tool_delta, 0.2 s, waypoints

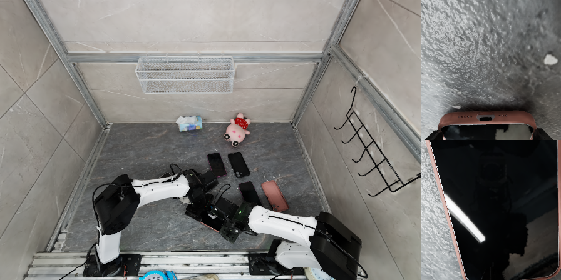R 77 864 235, -13 99 10, 61 0 80, 0. L -29 861 307, 18 98 -12, 50 2 87, 72. Camera 888, 0 77 64, 100 0 0

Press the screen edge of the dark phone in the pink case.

R473504509498488501500 L499501498499499500499
